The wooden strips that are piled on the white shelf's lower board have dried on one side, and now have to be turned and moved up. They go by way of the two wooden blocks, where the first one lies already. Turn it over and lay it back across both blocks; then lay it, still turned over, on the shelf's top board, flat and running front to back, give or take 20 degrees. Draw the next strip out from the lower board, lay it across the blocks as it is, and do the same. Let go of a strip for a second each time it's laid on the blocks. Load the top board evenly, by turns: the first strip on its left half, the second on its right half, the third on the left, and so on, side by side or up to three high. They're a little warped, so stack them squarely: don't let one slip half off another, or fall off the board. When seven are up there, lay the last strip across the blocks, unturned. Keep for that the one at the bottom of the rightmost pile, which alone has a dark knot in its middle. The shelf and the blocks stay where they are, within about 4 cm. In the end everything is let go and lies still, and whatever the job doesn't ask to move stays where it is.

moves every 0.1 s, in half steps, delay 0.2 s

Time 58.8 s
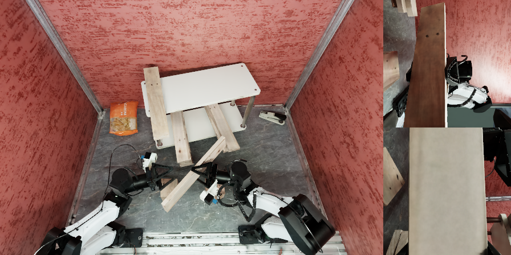C556 R499700331402508521494401511063 L480692327596500528500400501093

R502468499515500509490 L502518493
R502476499510500506490 L501510496
R502482499507500504490
R502490501
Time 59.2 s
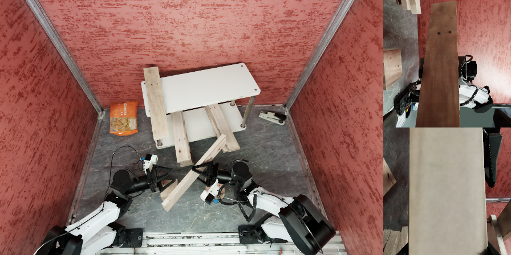C556 R499696331402503520498400504063 L481695326596501528501400503093

R501496502
hold
hold
hold
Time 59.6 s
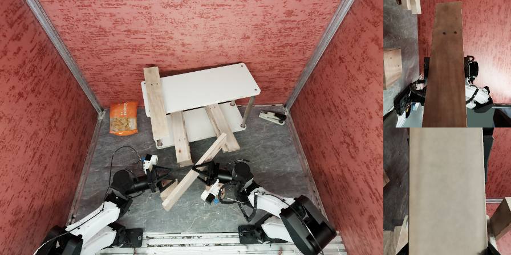C556 R499695331402501520499400502063 L481695326596501528500400503093

L516502473502500499500
L530504449503498497500
L528502449505496497500
L535500468503490497500
L548500485500486500500
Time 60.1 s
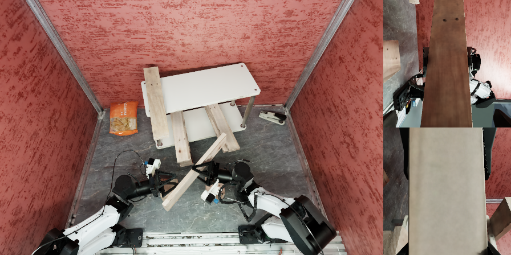C556 R499695331402501520499400502063 L485696319597500524500400501093

L538502494500486500500
L515498510502486499500
R499500504 L496490526504484499500
R499500504 L496490518504490499500
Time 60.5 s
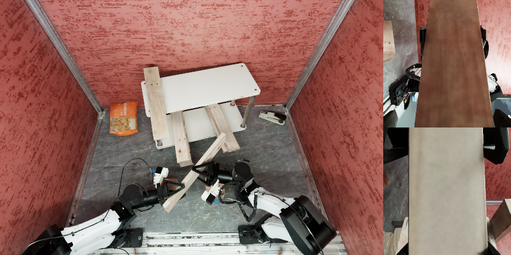C556 R499695330402501519499400502063 L492697312597501525500400502093

L499490511504494499500
L500490508
L502490506
L501490504
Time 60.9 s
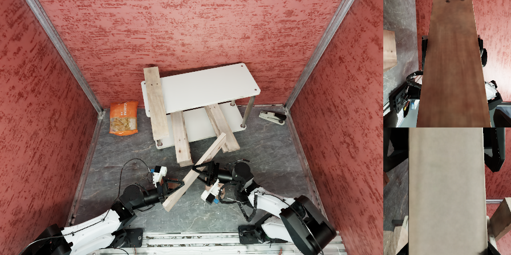C556 R499695331402502520499400502063 L491697314596501529500400501093

L501490502504500499460
L502490501504502499460
L502492499502502499473
R501496502 L502496499502502499487
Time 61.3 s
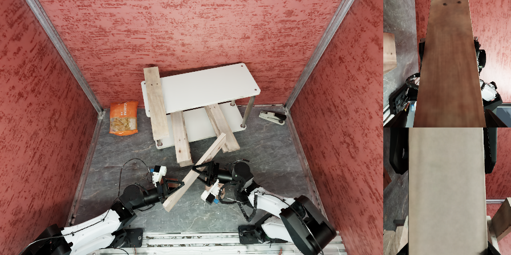C556 R499696330402503519498400502063 L491697315595500530500400501061

R501496502 L502494499502502499487
R501496502 L502496499502502499487
R501496502501502502531 L502496499
R501496502501502502531 L502496499
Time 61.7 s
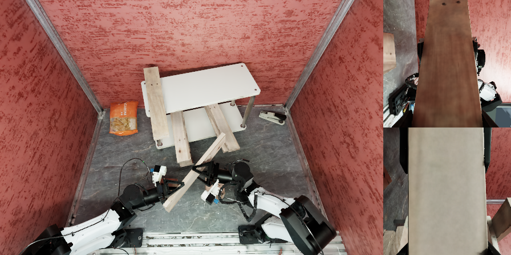C556 R499696330402502520498400502063 L491696315596500530500400501062

R500498500500500500521 L502494499
R501508498 L499484498505500495490
R501508496 L499484498505500495490
R499508496 L499484498505500495490
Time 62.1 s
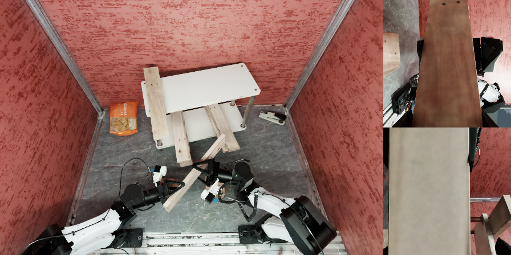C556 R499694331402501521500400502092 L491698315596503529502400502062

R518508489 L499484498505500495490
R538508486 L499484498505500495490
R562510477 L500486500503500495490
R579520469493496496500 L500494500
R567530466490494494500
R553524457475492490500 L497508503505502505490
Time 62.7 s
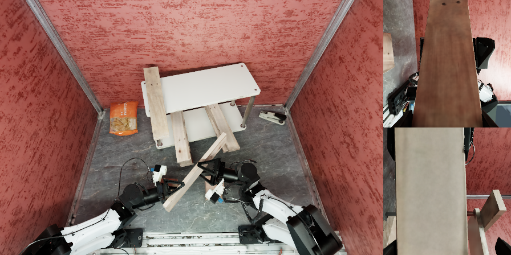C556 R506691331403498524502400498092 L491696315596499528500400499062

R541524452457492487500 L493510504514504507490
R531520453442496484500 L489514507528508511490
R516520460431498483500 L487520506540514516490
R508526469423500481500 L488522501548520518490
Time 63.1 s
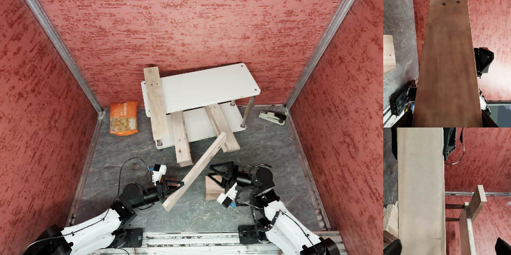C556 R517684325403497525503400497092 L490697316596501529502400496062

R507534473416502479500 L487516497557524518490
R508536475416504479500 L490512492560526517490
R509530473420506480500 L490506492562528517490
R509532473423506481500 L490506492562528517490
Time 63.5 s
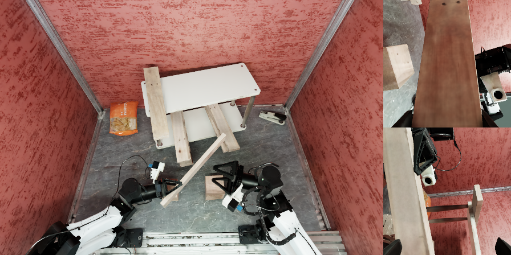C556 R518678320404507526498402520092 L487702318597506523512404477062

R509532473425506481500 L488512495561528519490
R508536477425506483500 L488524493558528522490
R509538479425506483500 L485532491554528523490
R509544485425506483500 L485536491552528524490
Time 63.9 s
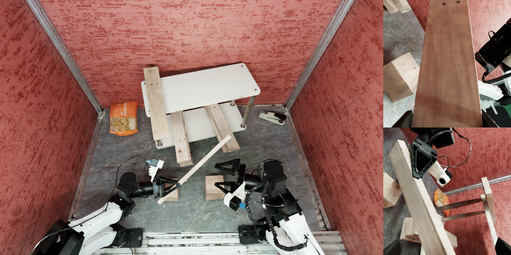C556 R520674318405518527495410544092 L485702320598508516515416447062

R509546487427506482500 L483538490550528524490
R511548493429506484500 L483540490548528525490
R511550493430506485500 L482542488546528525490
R512554497430506485500 L482546486542528524490
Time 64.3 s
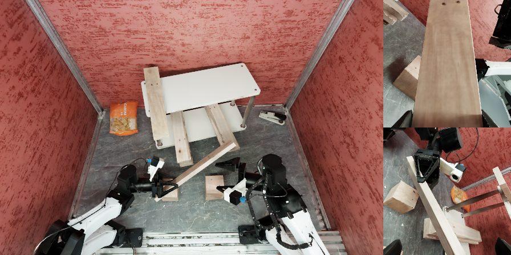C556 R521675317408530523492425565092 L483704322598515511518437424062

R512554497430504487500 L481546482540528525490
R510554499433504489500 L480546478539530523490
R508556498433502491500 L479544477539530521490
R507554496434500493500 L479542477537530521490
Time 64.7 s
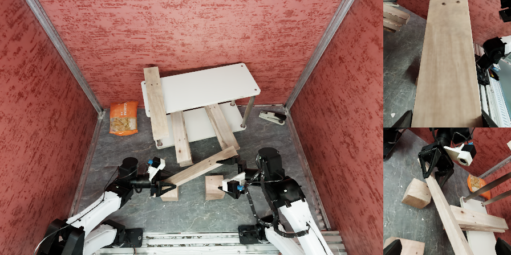C556 R523680321412542521492444582092 L480708324596526509519463409062

R507552496434502495500 L479540475536530519490
R505550497435502497500 L480544478533528522490
R505550495435500497500 L478552479529526525490
R505554495435502498500 L482570480512520530490
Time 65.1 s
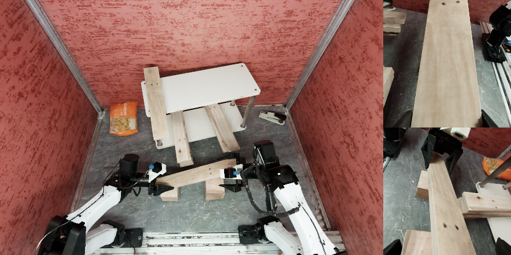C556 R524687326416552513494466594092 L478711325593535507511491401062

R505564495438502500500 L486582479498514532490
R502550483449500503500 L491566475487510522490
R498548476460498504500 L493552473484506517490
R496546470469496506500 L498534469484506510490
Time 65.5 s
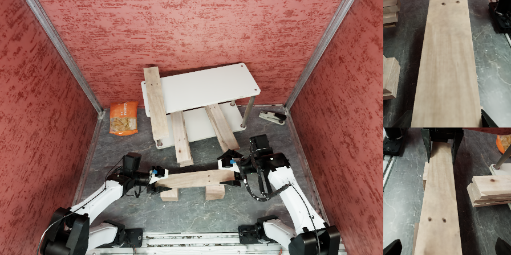C556 R525696331419558505497487599092 L475721327587549508506504400062

R496554468469496506500 L500530469481506507490
R496554470471496508500 L500530469479506506490
R497546472473498507500 L500528469476506504490
R495534472475498509500 L500522469478506502490
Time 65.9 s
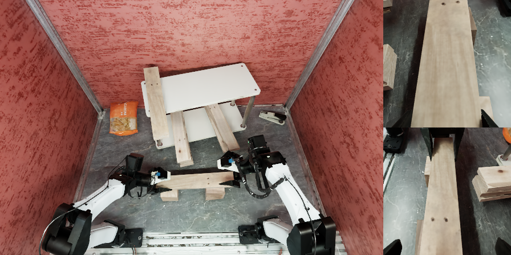C556 R526701330419559502497492600092 L475724328584554509506507400062

R495530474477498508500 L501514467479506499490
R497532472475496509500 L503510466479506497490
R496534470475496509500 L503508466479506497490
R496536468475496509500 L503508466478506495490
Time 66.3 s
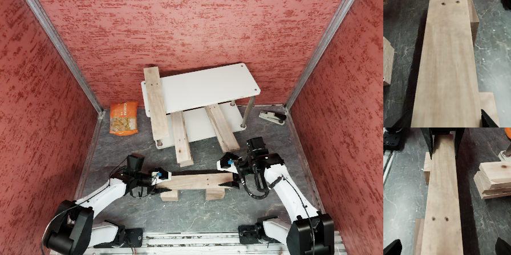C556 R526704331419559503497491600092 L474726328582556509506507400062

R496534468475496509500 L503508466478506495490
R496526468475496509500 L501506467478506495490
R496520468475496509500 L503502470480504495490
R496518468477496508500 L504498476486504493490
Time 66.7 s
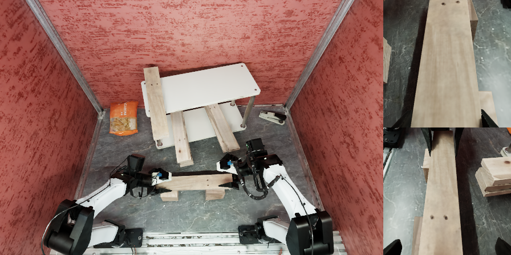C556 R526707331419559502497492600092 L474727327582557506505504400062

R495518466475496509500 L504496484490504494490
R497518466475496509500 L504496491495502495533
R496512470477498508500 L503498495498500499533
R498504478485498506500 L498502501499498502522
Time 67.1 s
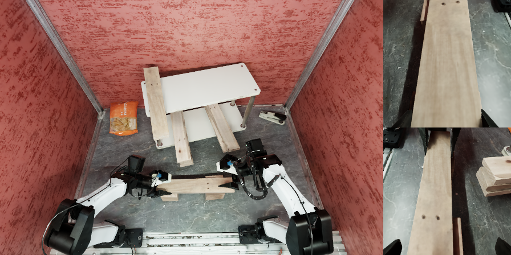C556 R525708330418558500497495600092 L475727324584555501502498400071

R498500484491498504500 L492512502500496508500
R500500492 L491514504500496508500
R501502496 L491514504500496508500
L491514504500496508500
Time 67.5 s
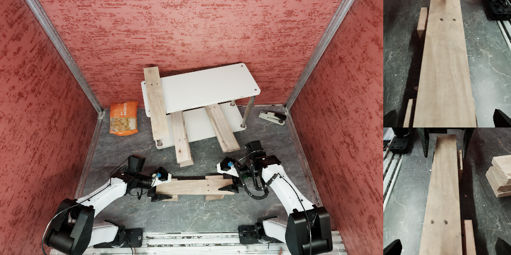C556 R525709327417555496496501600092 L476725323585552499501497400093

L492514502500496508500
L494512502500496506500
L496510499
L496506499
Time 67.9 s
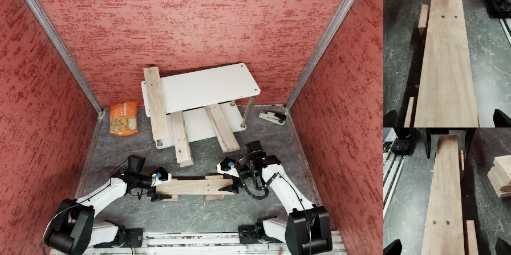C556 R525709327417555495496502600092 L475726324584554501502498400093

L497504497
L499504496
L501504496
L499504496
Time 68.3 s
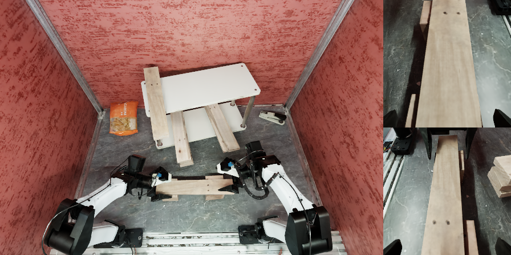C556 R525709327417555495495502600092 L475727324583555501503498400093

L499502496
hold
hold
hold
hold
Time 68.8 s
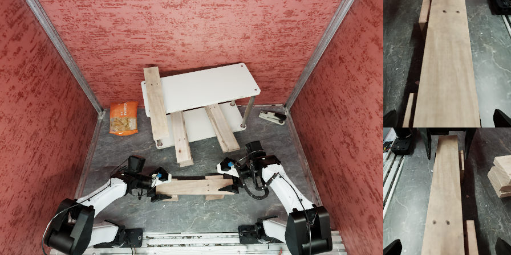C556 R525709327417555495495502600092 L475727324583555501503497400093

R490528494499504498500 L500478500
R480556487499506498500 L500458500
R479554491502508499500 L501454502
R476548504508508500500 L477446508505490497500
R475544521515508500500 L452448506505480495500
R478540520512506499500 L448454506503478495500
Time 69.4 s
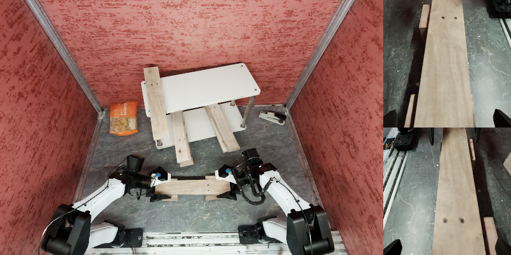C556 R523719322417555494497507600092 L474722323584555502504498400093

R481536524512506499500 L437468498500476494500
R484530527512506499500 L431486491498476492500
R487526522510504499500 L435492490497478490500
R489514520510504499500 L435486490501478487500
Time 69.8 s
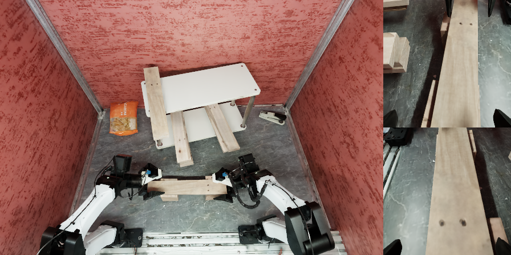C556 R521725322417555495499506600092 L465716326583553517519502402093

R491504519510502499500 L434480493503476487500
R494498516508502498500 L444482492503480487500
R495498514508502498500 L446478498505478486500
R495498512506502498500 L445478502506474484500
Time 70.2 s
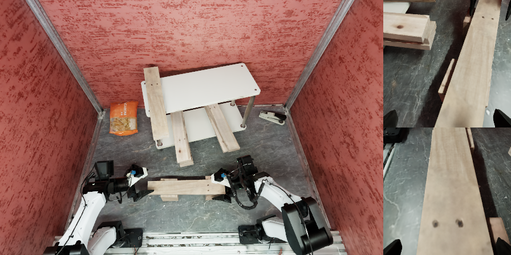C556 R520728323416555497500505600092 L451714327579551534538503408093

R495498512506502498500 L438476516508466483500
R496498509 L445472525510464483500
R498498507 L454470537509464481500
R499498504 L455466549511460480500
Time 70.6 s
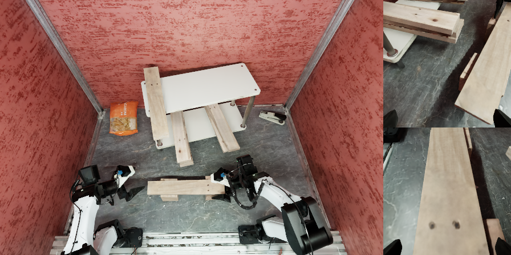C556 R520728324417555498500503600092 L439712330572546553558504418093

R499498502502500499460 L458464561514458482500
R498498501502500499460 L456462569514454484500
R498472501502500508474 L455460580513450486500
R498446501502500516482 L453460589513446488500
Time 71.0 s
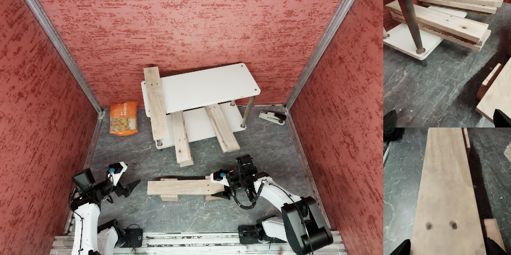C556 R520728324417556499501503600065 L433709336562538568574501432093

R498416499502500522482 L460458583514450490500
R491390496502500531482 L460458577514452492500
R485370498503500536490 L459458571517456493500
R483392492501496535490 L464468553514466496500
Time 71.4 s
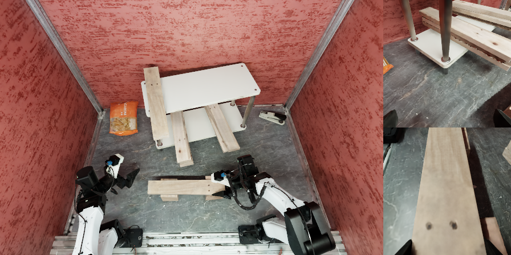C556 R521724324417555502504502600066 L430706346549533581586498449093

R479392485500496533490 L470472543512472499500
R480388478498496532490 L476472535513478501500
R477370477502498531490 L480470532515480500500
R478378481503496528490 L480474528513484501500
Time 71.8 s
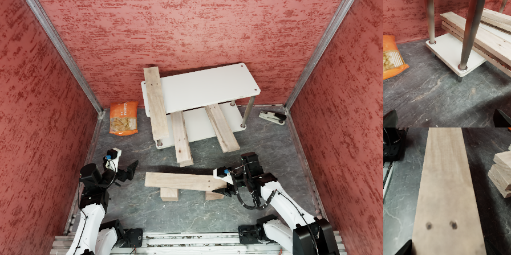C556 R520715324413550506507502600066 L427706351540532586591495459093

R475380478503496528490 L483476523511488503500
R477382477501498527490 L486478518511492503500
R479372475503500526490 L490478515511494503500
R483384482506498523490 L491476513511494503500
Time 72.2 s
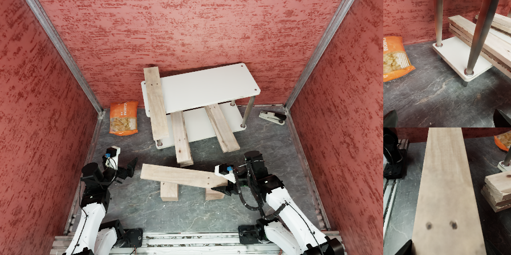C556 R518701322410543510512503599066 L426706353535531588593495465093

R484382486508500523490 L491478513512496505500
R484386486508504521490 L492482510509496504500
R483376482509506520490 L496486507507498502500
R488386487513504519490 L497490505
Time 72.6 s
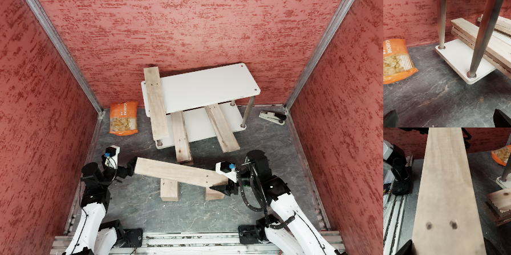C556 R516689320408537511514505599066 L425704354533529590594497466093

R492382492513506519490 L499494502
R493380496511510520490 L501496502
R492370492513512519490
R494382493515508519490
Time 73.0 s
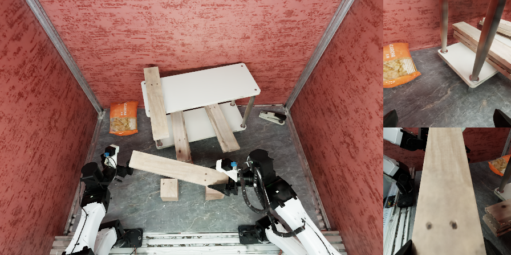C556 R514678318407533514517506598066 L425703355533528590594498467093

R501378502518512520490
R507376511515518519490
R510366514515522519490
R507380511517516518490
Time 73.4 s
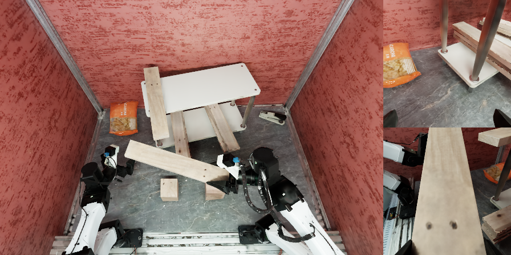C556 R513665317407529520524507597066 L425703355533528590594498467093

R517388525517520516490
R525396539514526513490
R534386551513532511490
R530396542518526512490
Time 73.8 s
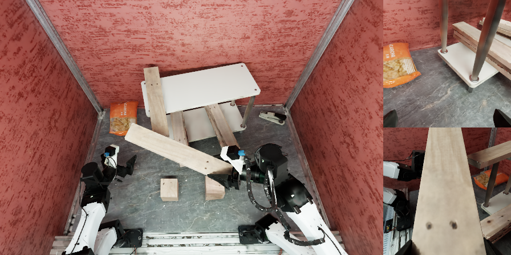C556 R514655319408527528531508595066 L425703355533528590594498467093

R536412549517526510490
R543422553517526508490
R551422569516530506490
R538424550518522506490
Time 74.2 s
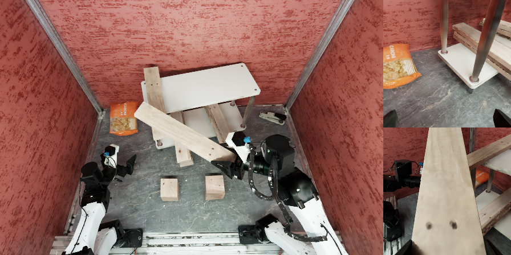C556 R520648329414529542547511588066 L425703355533527591594498467093

R537430546519520503490 L514504496498498501500
R540436551519520501490 L528504495496494501500
R548438566518524499490 L535506493494490502500
R542440555523520500490 L519508493494486502500
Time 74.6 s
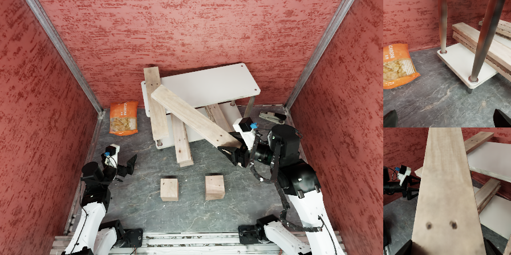C556 R526645339421533552559514580066 L428703355534528590594498465093

R539446554522518498490 L521516492490478501500
R542446555524518496490 L534522489486474502500
R551442569525522493490 L550522487484472502500
R543442559526518495490 L525518491488470501500
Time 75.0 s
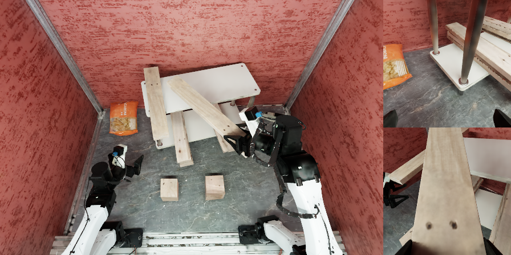C556 R533647349429537560568516571066 L437702353532530590594498467093

R543446559525518493490 L514514496488462501500
R543446561525518491490 L518512499488458503500
R550442574524522489490 L540512496488462503500
R543442561527518491490 L520510499490464503500
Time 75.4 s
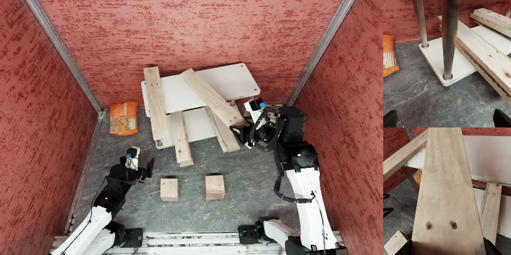C556 R539648358437542565576515564066 L446704351527535590596497472093

R545444562525518491490 L512512499490460503500
R548444564525520491490 L517510495490458503500
R555438576526522489490 L541506491490460503500
R546438564526520489490 L521510494493464504500
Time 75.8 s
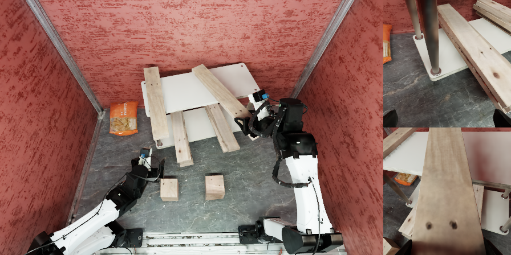C556 R545650367446547570583514555066 L457706350518542589598497481093

R548442566524520489490 L513514494493462504500
R549442570524520489490 L516516492491462506500
R556442580524524488490 L536516488489462507500
R548440566524520489490 L524516488492468508500
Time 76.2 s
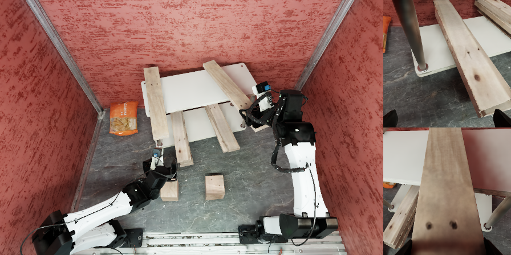C556 R553652378457552574589511544066 L469706349507547588600496494093

R537460554520516489490 L516518498490466509500
R526474545516512490490 L519518508489466511500
R522482546513508488490 L533516514487466514500
R515482542514506490490 L517514533490472515500
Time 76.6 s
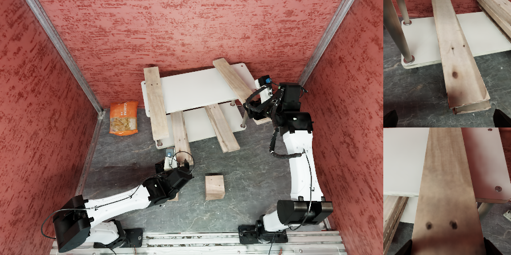C556 R558657387466558575593508536066 L481707349498552586600494505093

R516490535511506489490 L489510553494478516500
R513500527510506489490 L468506568496482518500
R512496524508504492490 L463510572496486518500
R512494522509504494490 L471514563496494516500
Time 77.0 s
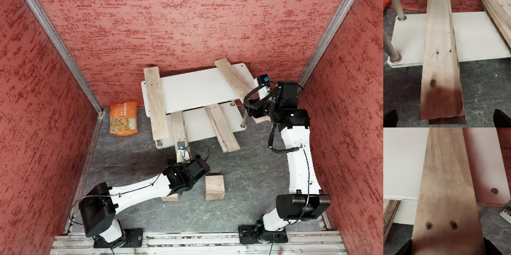C556 R559658390468558575593506535066 L488706357491555583599494515093

R514492521509504494490 L478520549496500516500
R513492519509504494490 L482520542495502514500
R513490519509504494490 L488516534497502511500
R513490517509504494490 L490514525496502509500
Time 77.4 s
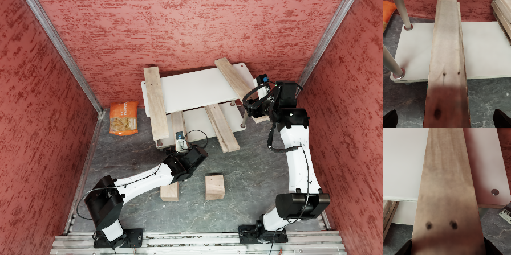C556 R558658390468559575593505535066 L485707366486555583598497519093

R512490515509504496490 L489514521496502509500
R511488511507504496490 L487516520496500509500
R508488508508504498490 L487518520496500509500
R503486505506502498490 L487520520496500509500
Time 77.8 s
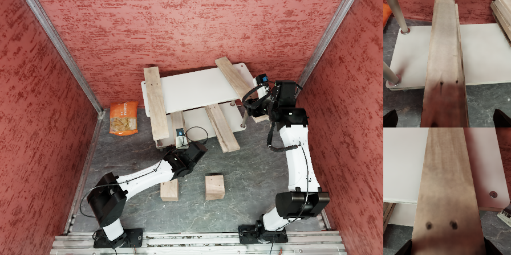C556 R559659392470559575594503535066 L486707370487555583598497518093

R501488504 L485520521496500509500
R499488502 L486518518496500509500
R496488501 L487514512498498507500
R496488501 L487512507498498507500
